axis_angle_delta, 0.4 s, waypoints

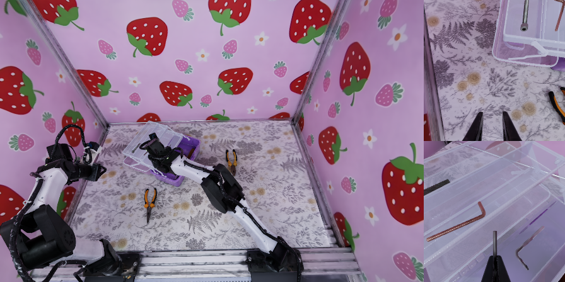R 449 169 104, 68 37 -63, 48 -88 -1, 3. L 337 393 161, 55 -15 -82, -27 -96 0, 22. Camera -121 -100 900, 63 2 -78, -2 -100 -3

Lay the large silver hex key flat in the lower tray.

right position: -0.2 -0.1 -0.1; rotation: -0.86 0.50 0.09 1.1; gripper: 1.4
left position: 0.0 0.0 0.0; gripper: 2.3
